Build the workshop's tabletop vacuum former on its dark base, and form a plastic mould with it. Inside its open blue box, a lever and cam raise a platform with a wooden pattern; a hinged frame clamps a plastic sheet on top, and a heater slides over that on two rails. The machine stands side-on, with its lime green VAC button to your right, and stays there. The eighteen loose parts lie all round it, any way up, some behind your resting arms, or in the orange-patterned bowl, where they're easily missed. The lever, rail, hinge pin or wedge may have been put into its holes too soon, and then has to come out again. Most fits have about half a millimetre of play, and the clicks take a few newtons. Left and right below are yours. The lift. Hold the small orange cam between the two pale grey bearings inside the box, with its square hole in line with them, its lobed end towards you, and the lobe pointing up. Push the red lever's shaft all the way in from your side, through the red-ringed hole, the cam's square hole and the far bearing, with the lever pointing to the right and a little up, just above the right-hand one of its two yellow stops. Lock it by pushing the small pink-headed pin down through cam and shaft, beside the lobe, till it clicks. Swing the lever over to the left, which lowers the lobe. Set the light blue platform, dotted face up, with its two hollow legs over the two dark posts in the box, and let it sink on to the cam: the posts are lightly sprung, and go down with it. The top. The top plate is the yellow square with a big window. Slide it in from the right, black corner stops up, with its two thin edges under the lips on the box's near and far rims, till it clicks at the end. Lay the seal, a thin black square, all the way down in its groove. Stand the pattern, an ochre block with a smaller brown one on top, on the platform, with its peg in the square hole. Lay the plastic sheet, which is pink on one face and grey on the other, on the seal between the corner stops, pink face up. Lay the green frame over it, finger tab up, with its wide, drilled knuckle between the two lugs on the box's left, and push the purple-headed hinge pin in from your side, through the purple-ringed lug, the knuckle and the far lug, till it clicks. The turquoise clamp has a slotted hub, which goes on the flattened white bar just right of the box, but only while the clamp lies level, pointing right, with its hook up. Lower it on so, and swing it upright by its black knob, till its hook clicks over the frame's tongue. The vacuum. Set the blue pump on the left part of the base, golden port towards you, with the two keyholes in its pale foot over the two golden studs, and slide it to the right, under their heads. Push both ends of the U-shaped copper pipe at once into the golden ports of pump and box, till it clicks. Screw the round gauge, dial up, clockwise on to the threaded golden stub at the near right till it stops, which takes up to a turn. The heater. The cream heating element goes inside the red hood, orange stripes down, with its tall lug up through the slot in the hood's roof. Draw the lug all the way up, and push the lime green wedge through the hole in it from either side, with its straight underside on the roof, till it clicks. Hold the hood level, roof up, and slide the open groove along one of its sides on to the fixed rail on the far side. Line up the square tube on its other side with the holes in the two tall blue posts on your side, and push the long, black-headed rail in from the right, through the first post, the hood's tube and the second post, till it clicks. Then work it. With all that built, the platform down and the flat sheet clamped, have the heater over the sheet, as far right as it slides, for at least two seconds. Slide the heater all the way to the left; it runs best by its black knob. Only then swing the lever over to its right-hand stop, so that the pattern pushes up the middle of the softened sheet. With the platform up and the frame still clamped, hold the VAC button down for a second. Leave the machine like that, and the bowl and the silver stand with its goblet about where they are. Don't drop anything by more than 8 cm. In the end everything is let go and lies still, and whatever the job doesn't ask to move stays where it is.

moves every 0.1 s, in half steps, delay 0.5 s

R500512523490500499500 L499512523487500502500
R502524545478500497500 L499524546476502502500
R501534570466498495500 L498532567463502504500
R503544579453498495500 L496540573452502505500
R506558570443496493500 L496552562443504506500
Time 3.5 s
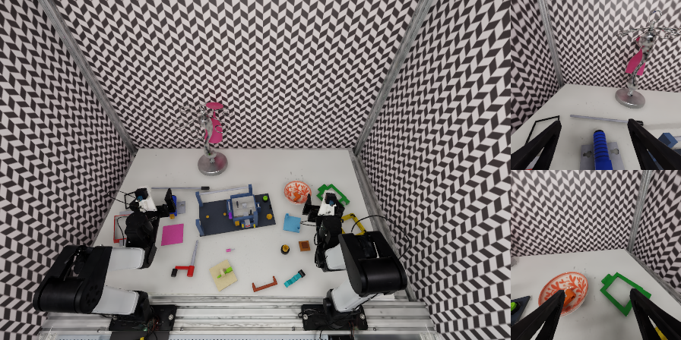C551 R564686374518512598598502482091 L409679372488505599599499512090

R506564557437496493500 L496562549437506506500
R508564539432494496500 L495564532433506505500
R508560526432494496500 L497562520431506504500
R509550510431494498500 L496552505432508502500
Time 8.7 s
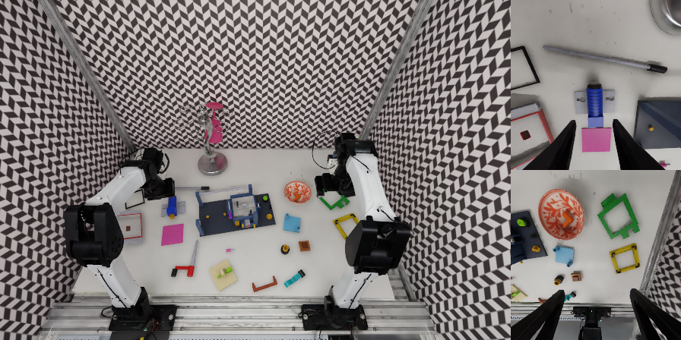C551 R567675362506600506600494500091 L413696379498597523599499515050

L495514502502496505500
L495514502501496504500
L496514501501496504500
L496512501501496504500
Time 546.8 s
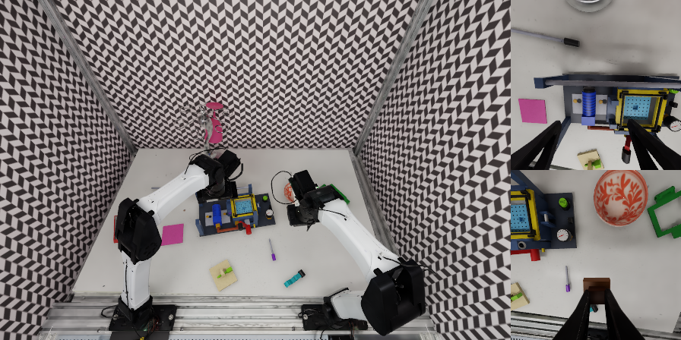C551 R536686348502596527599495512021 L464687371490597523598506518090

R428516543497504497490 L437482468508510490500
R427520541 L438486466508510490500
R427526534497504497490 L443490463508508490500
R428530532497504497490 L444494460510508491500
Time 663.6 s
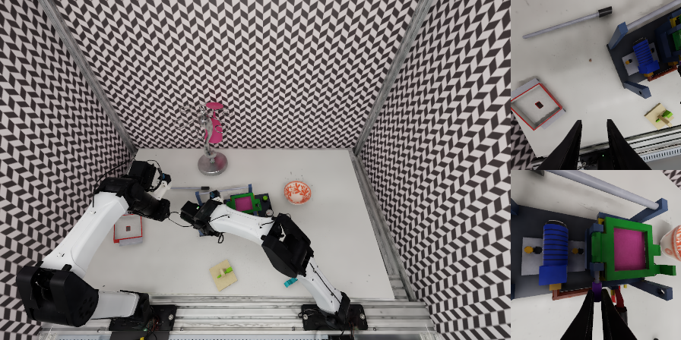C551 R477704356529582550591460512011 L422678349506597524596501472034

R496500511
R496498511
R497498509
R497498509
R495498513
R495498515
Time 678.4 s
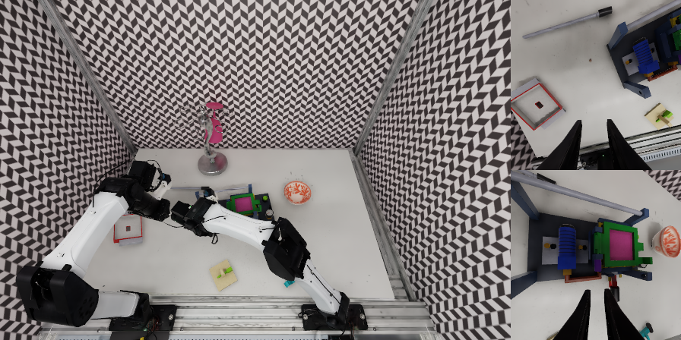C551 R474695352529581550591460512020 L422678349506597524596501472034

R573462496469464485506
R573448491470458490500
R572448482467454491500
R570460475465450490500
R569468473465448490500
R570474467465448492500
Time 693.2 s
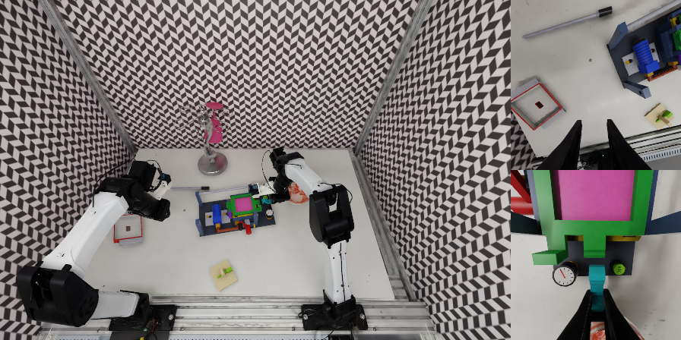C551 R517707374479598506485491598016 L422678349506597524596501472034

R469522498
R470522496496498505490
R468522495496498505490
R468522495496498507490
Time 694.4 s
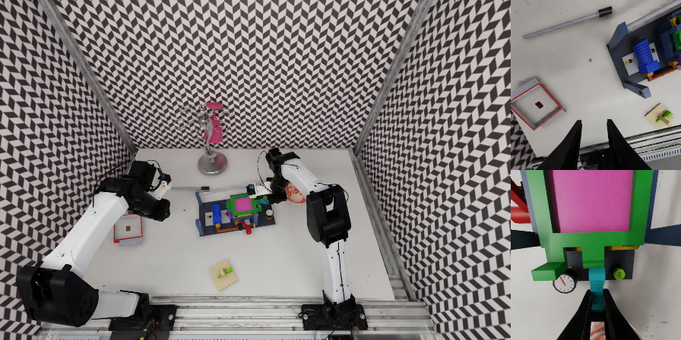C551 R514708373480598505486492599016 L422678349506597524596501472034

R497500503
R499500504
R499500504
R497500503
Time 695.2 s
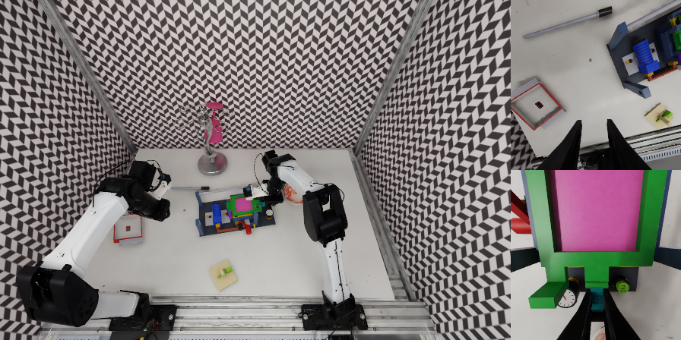C551 R511710372478598502485494599016 L422678349506597524596501472034

R500504500
R504506501
R504508499
R506510500
R506512500
R506514500
R507516498
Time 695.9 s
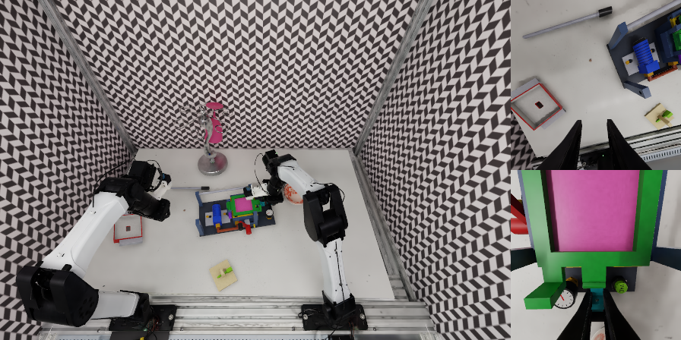C551 R511710373477597503486493599016 L422678349506597524596501472034

R507516498502502494490
R507516498502502494490
R506516500503500492490
R506516500501500492490
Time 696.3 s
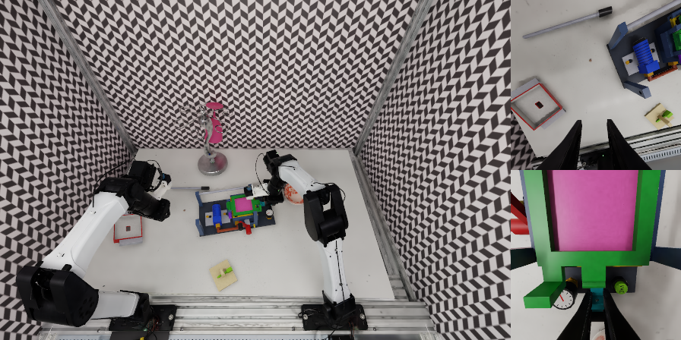C551 R510710373475597503486494599016 L422678349506597524596501472034

R507516498501500492490
R507514498501500492490
R507514498501500492490
R507514498501500492490
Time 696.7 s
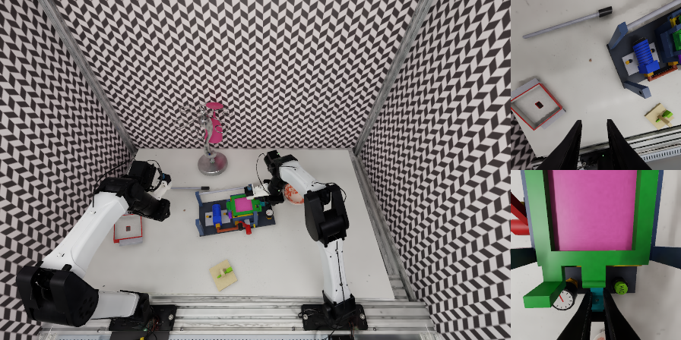C551 R510710373474597503486493599016 L422678349506597524596501472034

R506514500501500492490
R507514498501500492490
R507514498501500492490
R507514498501500492490
R507514498501500492490
R505510498500500494490
R503504497499500496490
R503498497
R503492497
R503492497
R504494495
R504494495
R503494497
R504496495
R504496495
R503496497
R503496497
R503496497
R503496497
R503496497
R503496497
R503496499
R503496499
R503496499
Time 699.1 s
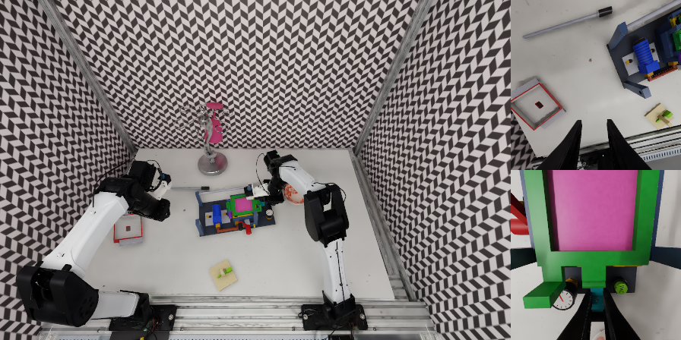C551 R510710373475597503486493599016 L422678349506597524596501472034

R503496499
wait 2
R503498499504500501490
R504498499508500501490
R504500499510500501490
R504500499513500500490
R504498501511500499490
R504498501509500499490
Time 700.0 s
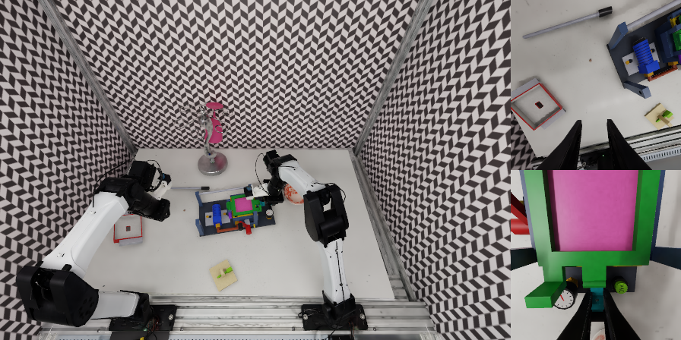C551 R511710373476597503486493599016 L422678349506597524596501472034

R504498501507500498490
R505498498
R506496496
R506496496
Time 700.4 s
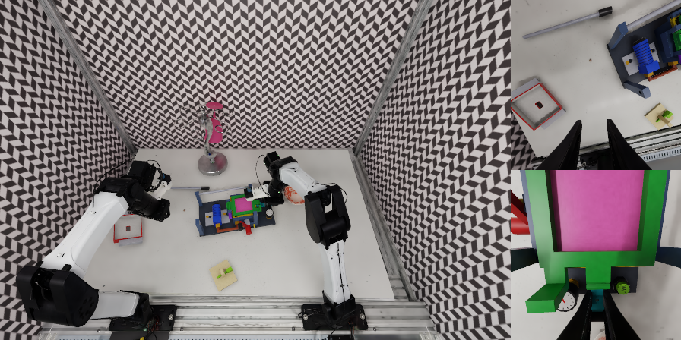C551 R511711372475597506486491599016 L422678349506597524596501472034

R506496496503500499490
R506496496499500497490
R508498496497500497490
R509498499495502496490
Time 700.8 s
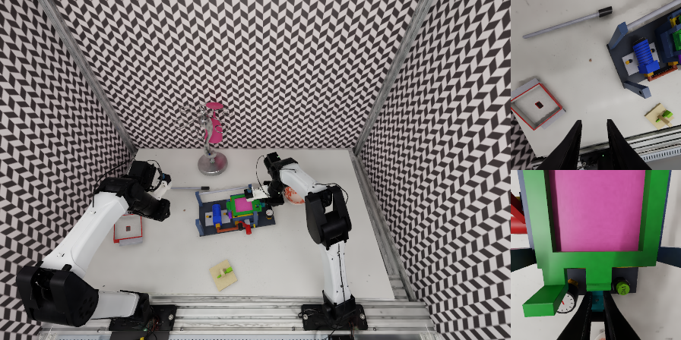C551 R511711372475597507486489598016 L422678349506597524596501472034

R508500501493500496490
R508504501491500497490
R508514501491500497490
R508524501492500497490
R508524501494502498490
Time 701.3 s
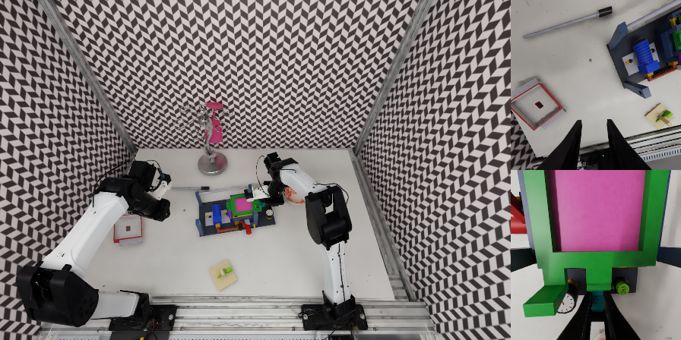C551 R511711372475597507486489598016 L422678349506597524596501472034

R508520503
R508520503
R508520503
R508520503
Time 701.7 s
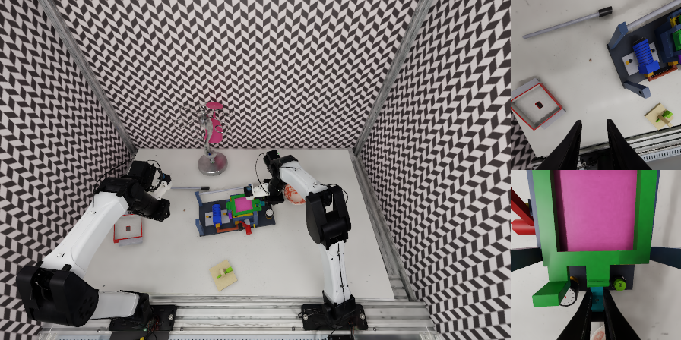C551 R511709372475597506485491598016 L422678349506597524596501472034

R508518503
R506516502
R504512501
R502504501
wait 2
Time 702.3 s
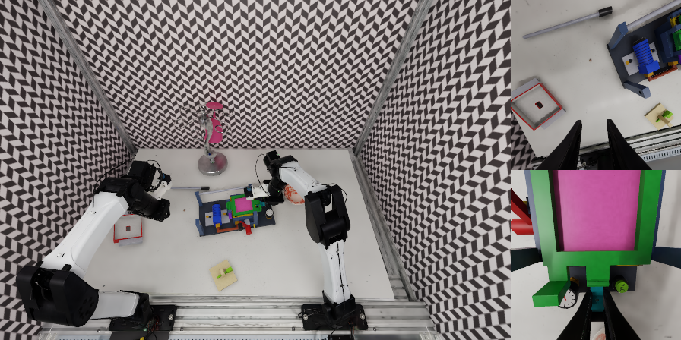C551 R511710372476597504486492599016 L422678349506597524596501472034

R501502498499498497490
R499506497
R498506499
R499506502
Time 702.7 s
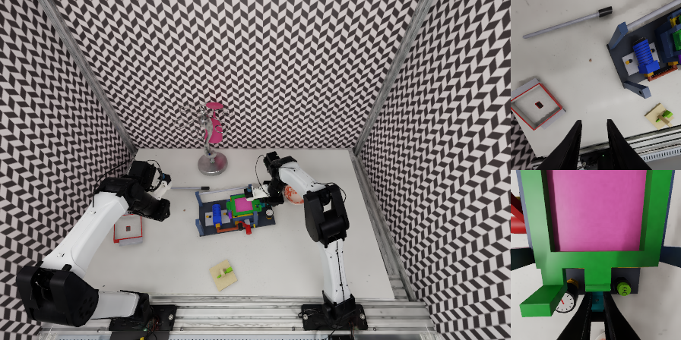C551 R511712372476597503486493599016 L422678349506597524596501472034

R499504502
R499502502
hold
R499502502
R499504502
R500506500
R500504500
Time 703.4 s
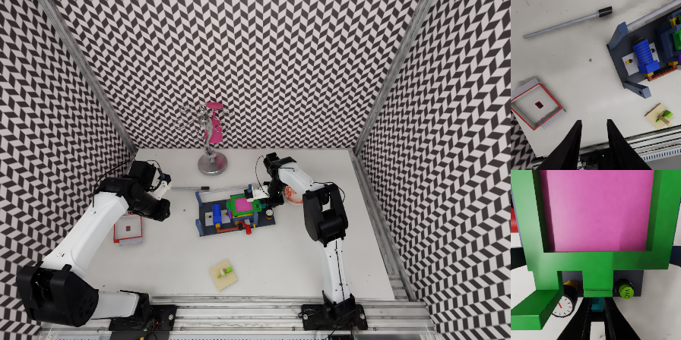C551 R511713372476597502486494599016 L422678349506597524596501472034

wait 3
R501502498501500498514
R501502498501500498508
R501502498501500498506
hold
hold
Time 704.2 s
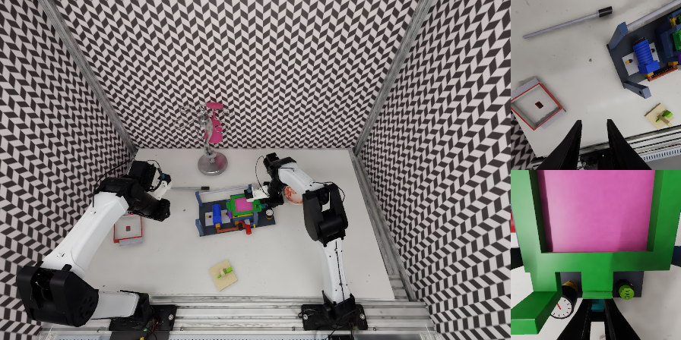C551 R511713372476597502486494599016 L422678349506597524596501472034

hold
hold
hold
hold
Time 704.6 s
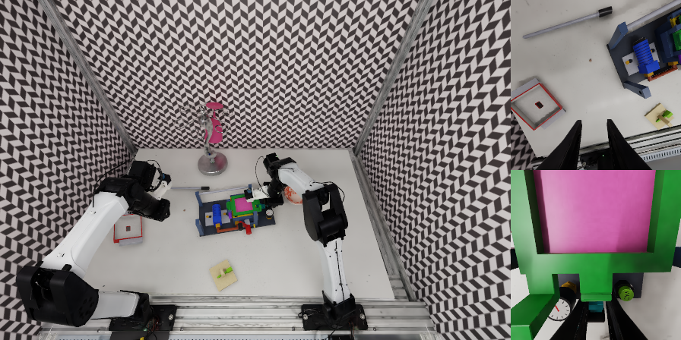C551 R511714372476597503486494599024 L422678349506597524596501472034

R500480500
R500464500
R503444503501510503515
R502426511504520506515
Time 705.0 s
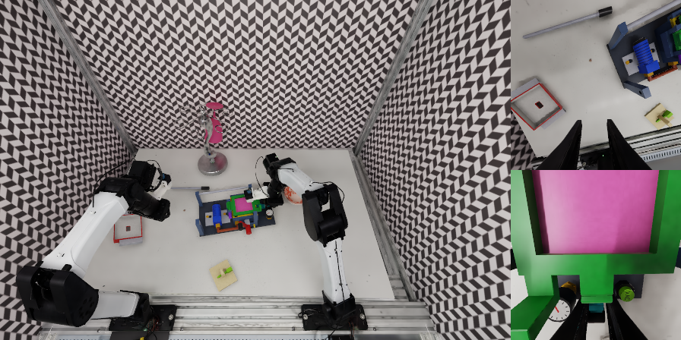C551 R511714372477597503485494599024 L422678349506597524596501472034

R504414512508534509532
R505398516511546512524
R505392510509552516521
R505398504506556519509
R504420506505556523505
R506440506502558524500
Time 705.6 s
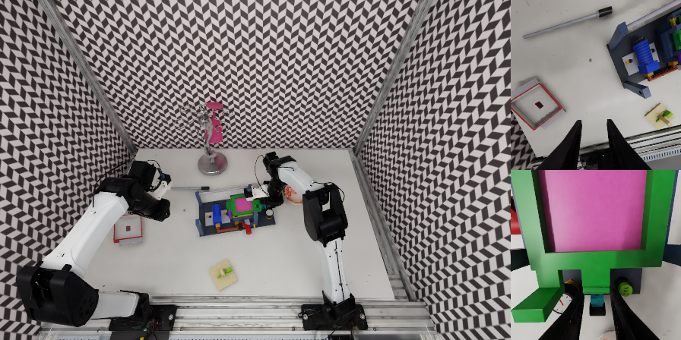C551 R511712373477597503489494599043 L422678349506597524596501472034

R506456513504558527500
R502460520507558528500
R501460522511556531500
R500458525514556532500
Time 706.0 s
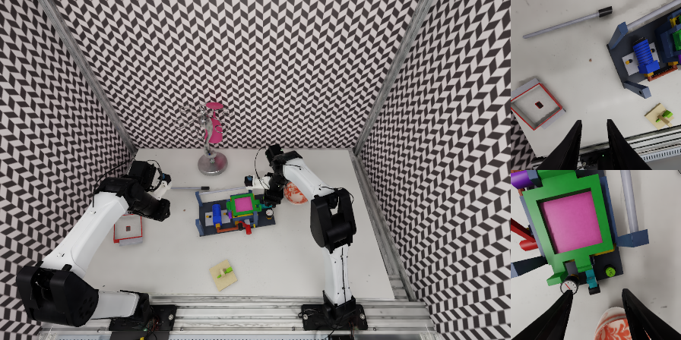C551 R511699375475596513512490599069 L422678349506597524596501472034

R499456527516556535500
R499454529515556537500
R499452529514554539500
R499452527516554539500
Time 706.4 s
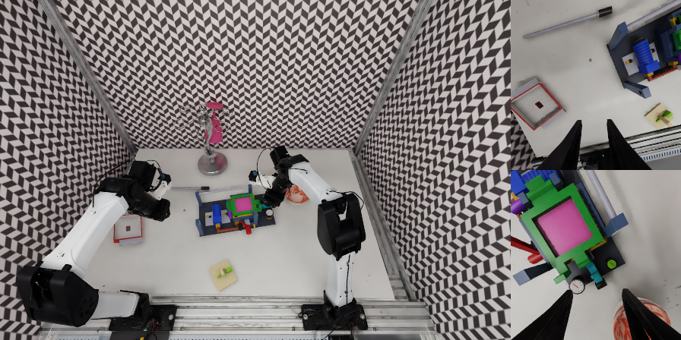C551 R512698374473595518538494592069 L422678349506597524596501472034

R500452525515552541500
R500450523515552541500
R502446526515550543500
R502446524514550545500
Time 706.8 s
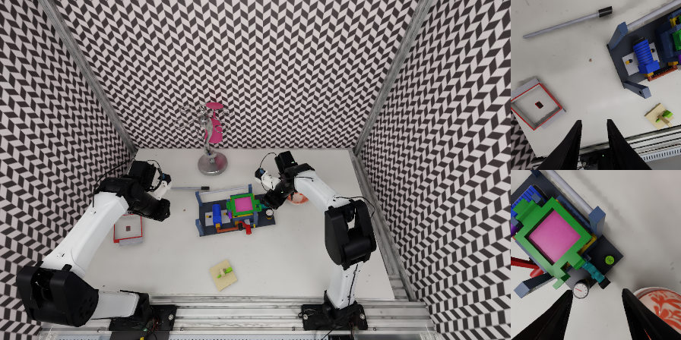C551 R513698374469592526561498579069 L422678349506597524596501472034

R503448522514548547500
R504450520514546547500
R502458520515546548500
R502464520515544548500
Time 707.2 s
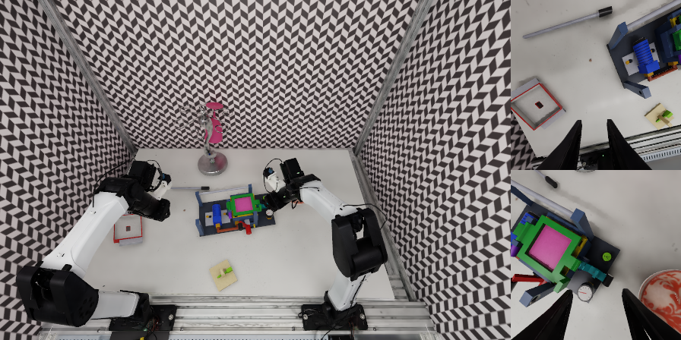C551 R515698373465587534579508561069 L422678349506597524596501472034

R502478518515544549500
R504484520516542552500
R506484519517540550500
R503472522520534547500
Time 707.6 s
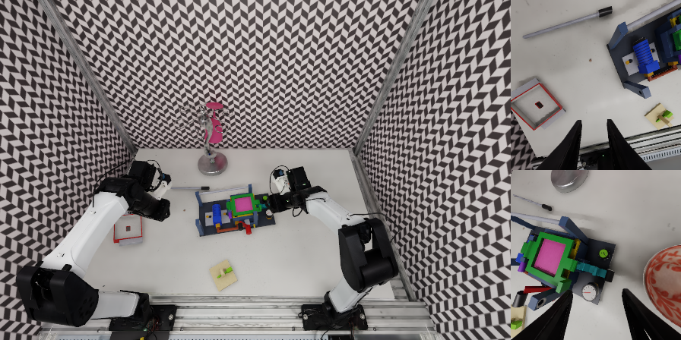C551 R517698372461582542589522541069 L422678349506597524596501472034

R499458527524528542500
R497444535524520534500
R490444541525514525500
R488446542523508519500
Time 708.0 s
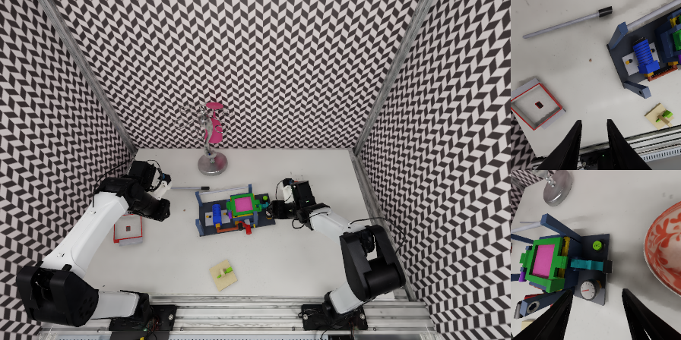C551 R519705368457577547590538520069 L422678349506597524596501472034

R486458540521506513500
R488472534518504510500
R487482532514504509500
R485484531514504509500
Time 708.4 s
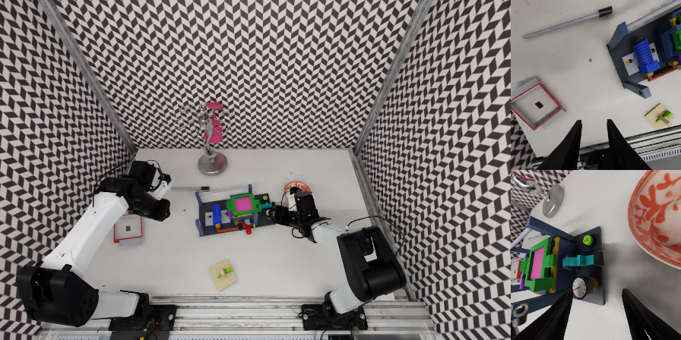C551 R520708367453571553586551507069 L422678349506597524596501472034

R488480528514502507500
R491474526515502505500
R496470524515502505500
R496470524515502505500
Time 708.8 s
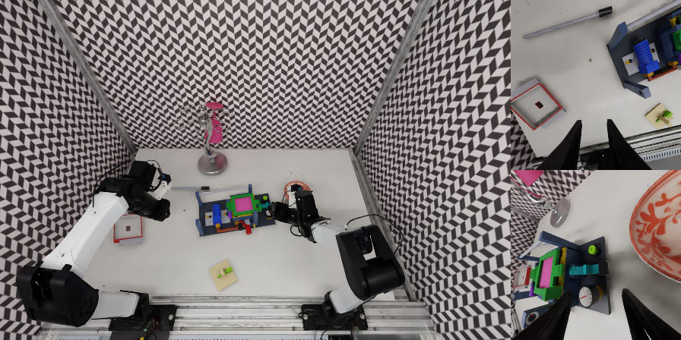C551 R520706370452567557583555506069 L422678349506597524596501472034

R497472522515502505500
R497472522513502505500
R498476518511502504500
R497482514508502503500
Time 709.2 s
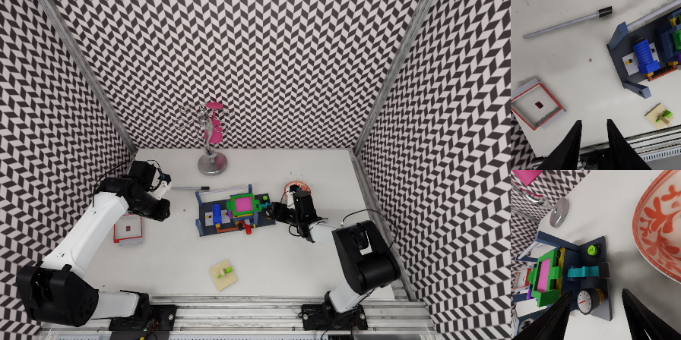C551 R518707371451566557583556506069 L422678349506597524596501472034

R499486510506502500500
R500492506
R501494504
R499494504
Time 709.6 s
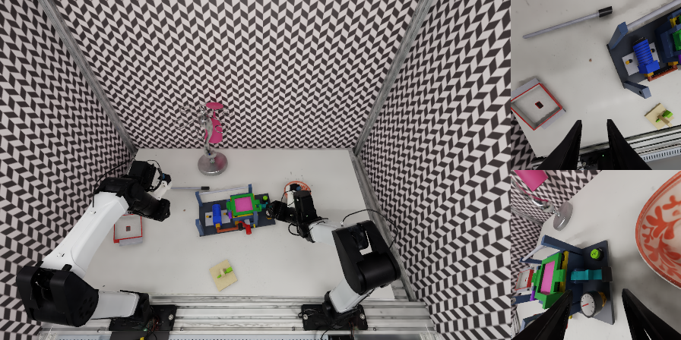C551 R518705372451563559582557507069 L422678349506597524596501472034

R497496501
R497496501
R497496501
R499496502
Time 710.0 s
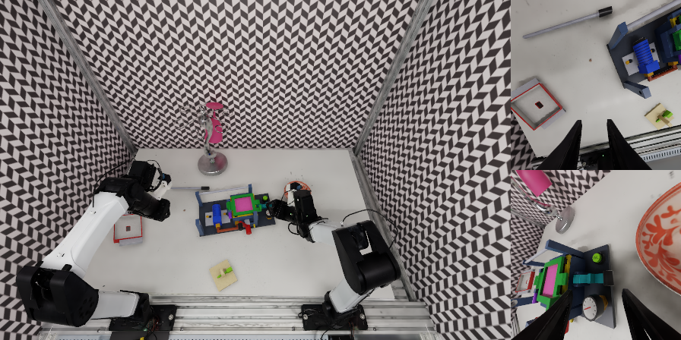C551 R518704373451562561582557508069 L422678349506597524596501472034

hold
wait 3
R497504503
R491508508
R487512513
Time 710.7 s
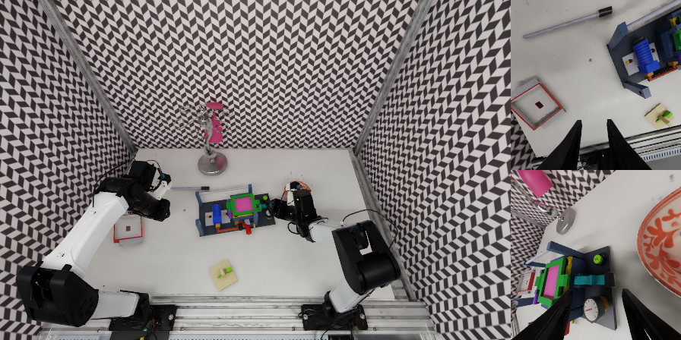C551 R518703374451561562582557508069 L422678349506597524596501472034

R487520514
R488522517
R488520517
R487516519
R485516518
R488514517
R491514514
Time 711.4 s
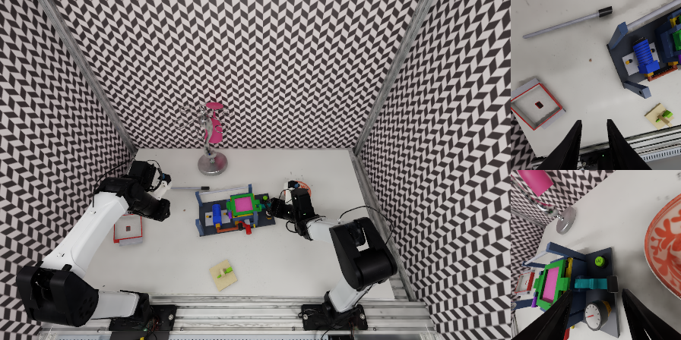C551 R516705375451562561582557509069 L422678349506597524596501472034

R495510509499500502495
R496508505499500502495
R499506504
R499508504
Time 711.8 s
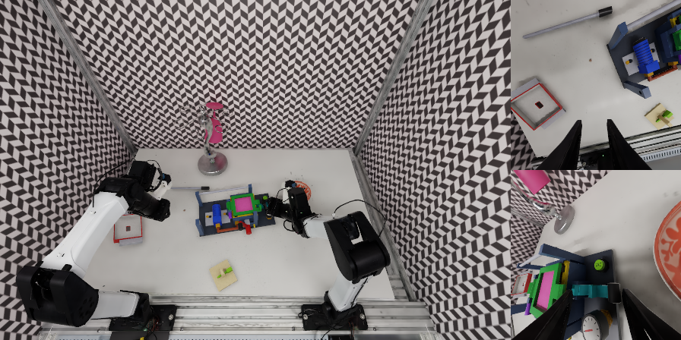C551 R514707378451562561582556509069 L422678349506597524596501472034

R499508504
R499508504
R501500503
R506492502
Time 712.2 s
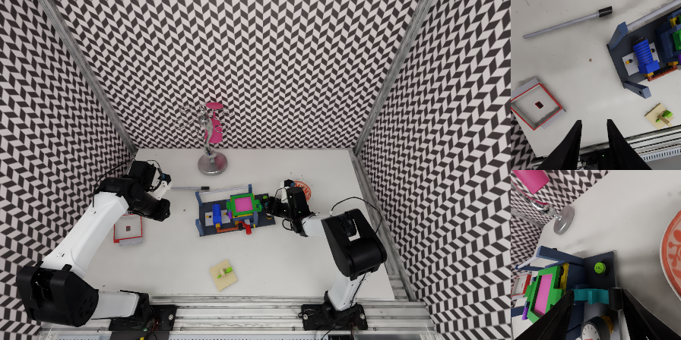C551 R513707379451562561582556509065 L422678349506597524596501472034

R506484502
R504480499
R499474496
R498466495
